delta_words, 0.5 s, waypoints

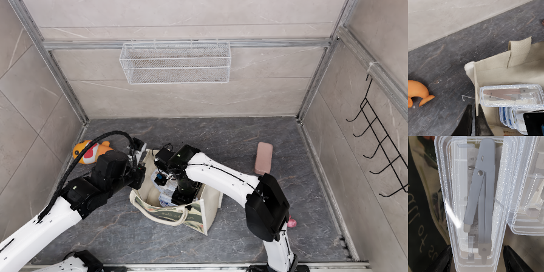R -58 753 347, 0 100 -1, 38 1 93, 61. L -216 650 422, 24 61 76, 91 13 -39, 3. Camera 886, -1 76 65, 100 1 0

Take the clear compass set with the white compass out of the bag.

R right 1 down 1 tipright 1 close 27 L right 0 ccw 1 close 3
